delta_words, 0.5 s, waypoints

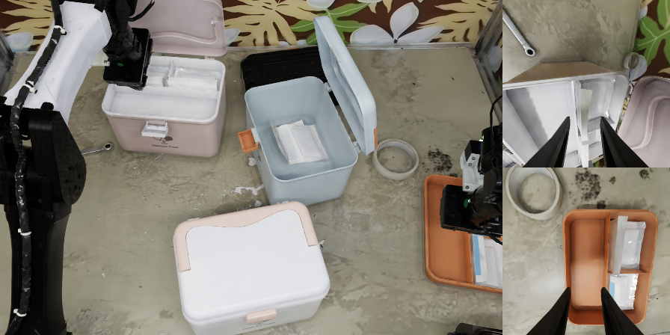R 357 714 353, 6 96 29, 98 0 -18, 43. L -208 643 616, 4 95 32, 10 -33 94, 42. Camera 789, 0 84 54, 100 0 0

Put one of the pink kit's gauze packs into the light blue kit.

R open 1 L near 1 tipaway 0 close 42
